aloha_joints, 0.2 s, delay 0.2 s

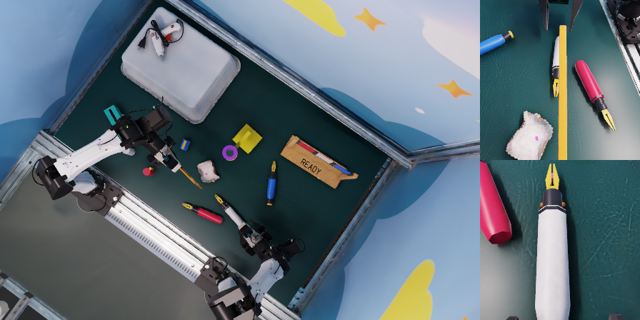R joints -23 88 35 -48 -49 -106, 206 -252 49, 18 75 -63, 97 -24 0, 55. L joints -21 91 77 -61 54 69, 250 63 222, -15 -81 -57, -99 16 3, 4. Camera 313 -144 1471, 6 4 -100, 58 -81 0
[-0.360, 1.588, 1.351, -1.069, 0.942, 1.213, 0.04, -0.397, 1.544, 0.608, -0.834, -0.862, -1.845, 0.60]

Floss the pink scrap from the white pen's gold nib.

[-0.360, 1.588, 1.351, -1.069, 0.942, 1.213, 0.00, -0.399, 1.546, 0.594, -0.836, -0.881, -1.856, 0.60]
